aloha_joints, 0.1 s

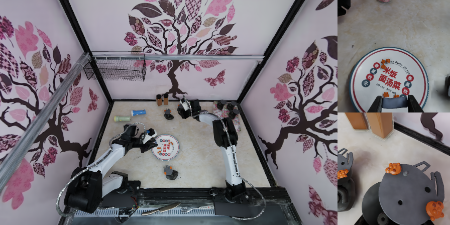R joints 22 139 101 -4 -15 -10, 563 -30 54, 57 52 -63, 65 -76 -4, 55. L joints -11 63 29 -17 47 38, 233 143 134, 31 -79 -53, -92 -40 6, 29. Camera -145 37 903, 63 4 -78, 7 -100 1
[-0.190, 1.106, 0.511, -0.300, 0.828, 0.658, 0.32, 0.378, 2.418, 1.764, -0.067, -0.270, -0.182, 0.59]

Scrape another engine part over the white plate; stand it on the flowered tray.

[-0.190, 1.106, 0.511, -0.300, 0.828, 0.658, 0.00, 0.371, 2.387, 1.793, -0.056, -0.284, -0.190, 0.15]
